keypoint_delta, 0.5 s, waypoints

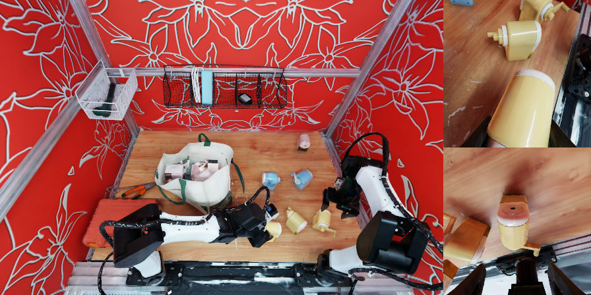R 425 743 321, -7 98 -17, 91 0 -40, 66. L 168 780 265, 69 70 18, 42 -18 -89, 56. Camera 880, 0 76 65, 100 0 0

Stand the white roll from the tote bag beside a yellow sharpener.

R500500499496500504504500500 L517519504503476561535459488
